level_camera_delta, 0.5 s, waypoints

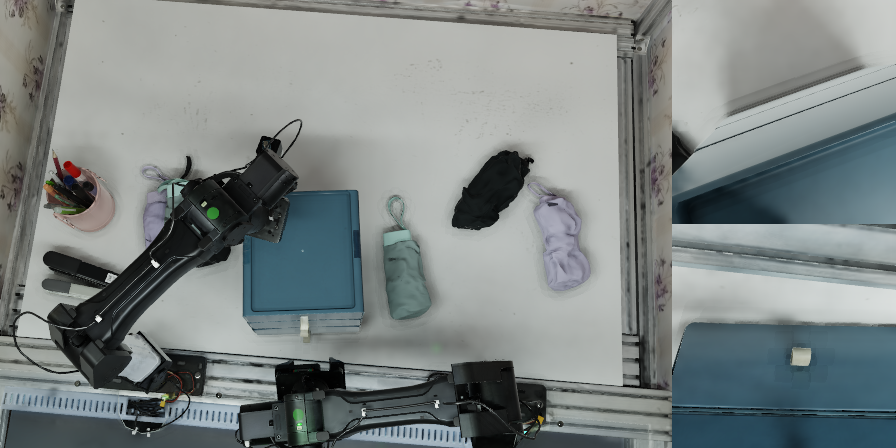R -39 1327 113, -2 85 53, -100 1 -6, 57. L -110 1219 344, 17 94 29, 95 -8 -29, 3. Camera 1455, 0 97 26, 100 0 0

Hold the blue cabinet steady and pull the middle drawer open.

R492519515507501501499 L506518486490503497499
